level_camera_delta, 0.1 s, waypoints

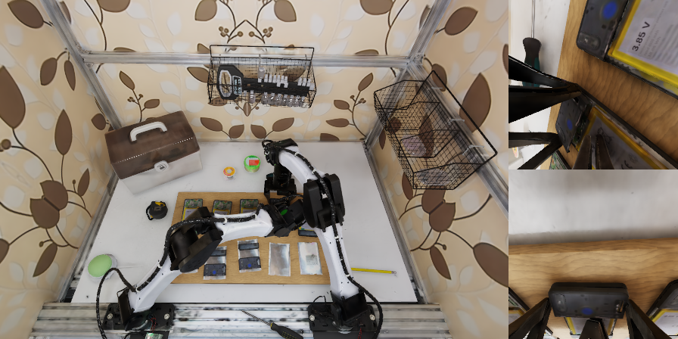R 102 856 514, 0 97 -23, 100 -2 -9, 72. L 105 858 464, 8 74 67, 29 63 -72, 2. Camera 894, 1 79 61, 100 -1 0

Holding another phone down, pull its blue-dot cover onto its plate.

R500487500499498501459 L489526489493502507499
